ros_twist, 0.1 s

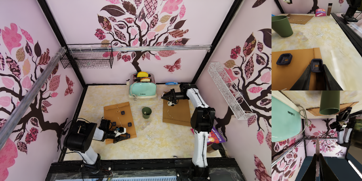R 461 -125 210, -3 98 -18, -100 -3 1, 9. L 212 139 25, 14 -90 -42, -99 -15 0, 30. Camera -85 39 907, 65 5 -76, 8 -100 0

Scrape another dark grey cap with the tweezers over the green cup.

right_twist: {linear: {x: 0.000, y: 0.000, z: 0.000}, angular: {x: 0.00, y: 0.00, z: 0.00}}
right_gripper: {position: 0.000}
left_twist: {linear: {x: 0.024, y: -0.002, z: 0.051}, angular: {x: 0.00, y: -0.23, z: 0.03}}
left_gripper: {position: 0.020}
